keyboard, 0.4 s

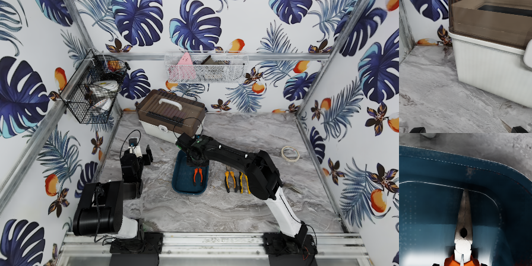R -3 815 477, 0 94 34, 100 0 1, 30. L -275 749 514, -9 23 97, 100 0 9, 63. Camera 882, 0 78 63, 100 -1 0

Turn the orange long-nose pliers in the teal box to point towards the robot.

R> r1 x1
